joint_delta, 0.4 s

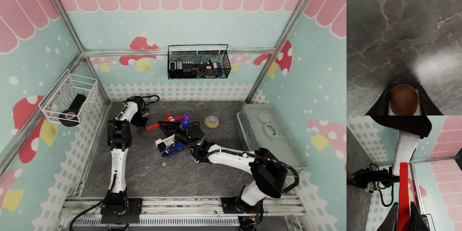R joints 51 93 56 41 -6 -84, 304 103 293, 54 84 5, 4 -9 100, 17. L joints -4 142 124 -71 1 19, 483 268 17, 2 -2 -100, -38 -92 1, 38. Camera -115 47 883, 63 -1 -78, -1 -100 0

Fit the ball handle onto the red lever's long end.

R500500500500500500489 L514341292728557508498
